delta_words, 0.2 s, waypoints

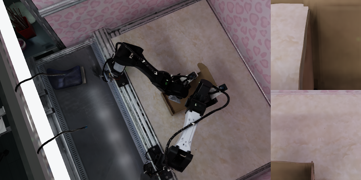R 411 1173 242, 71 64 29, 39 -2 -92, 0. L 312 1263 349, 75 47 47, 51 5 -86, 1. Camera 1386, 0 98 22, 100 0 0

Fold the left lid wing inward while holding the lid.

R right 0 tipaway 0 open 14 L left 1 down 1 tipaway 0 open 13
